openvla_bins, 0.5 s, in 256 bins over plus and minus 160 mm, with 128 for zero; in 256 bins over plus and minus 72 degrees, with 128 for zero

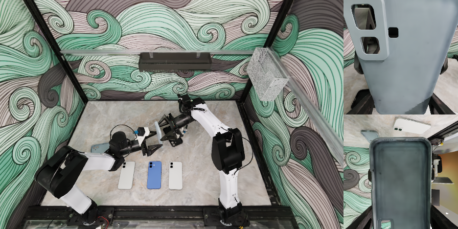R -55 85 786, -87 48 8, 34 72 -61, 74. L -69 121 821, 94 -23 26, 35 71 -61, 74. Camera 885, 0 -65 -76

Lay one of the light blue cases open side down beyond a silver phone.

129 127 129 128 128 128 168 128 128 128 128 128 128 167
